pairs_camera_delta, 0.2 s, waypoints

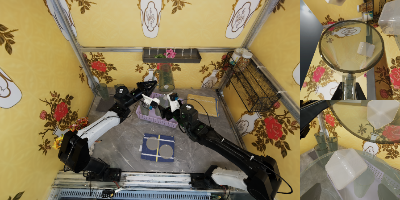R 87 21 726, -52 -51 69, 85 -42 33, 80. L 26 -88 680, 82 -55 16, 9 40 91, 13. Camera 883, -1 -63 -78

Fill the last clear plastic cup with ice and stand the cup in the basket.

R: position x=+0 y=+0 z=+0 rotation rx=-0.3 ry=+0.0 rz=-0.3 grip=-1 | L: position x=-2 y=+3 z=-3 rotation rx=+0.8 ry=-0.1 rz=+0.0 grip=-13
